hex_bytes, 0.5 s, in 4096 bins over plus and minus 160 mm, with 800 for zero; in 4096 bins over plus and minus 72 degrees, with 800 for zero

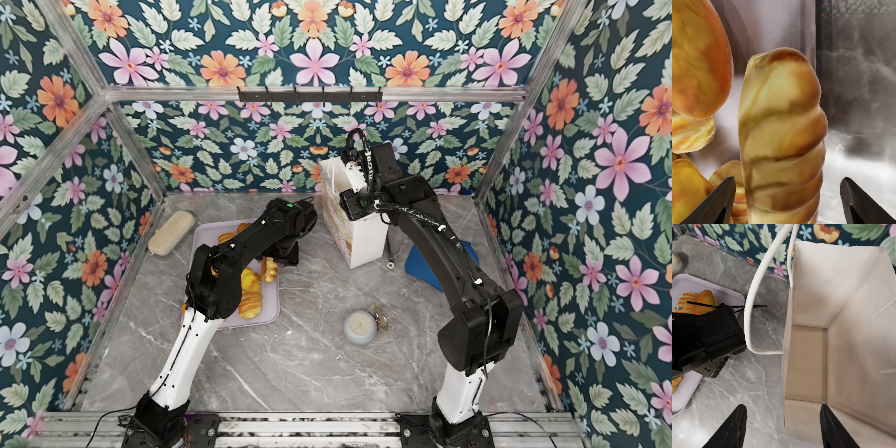R 40 594 550, -35 72 60, 86 0 50, 50. L -189 848 541, -38 92 9, 93 37 4, 74. Camera 893, 0 78 63, 100 0 0

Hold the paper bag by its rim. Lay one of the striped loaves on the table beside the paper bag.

7A97F58CB8077E98037917C97D38D48107EC80739E
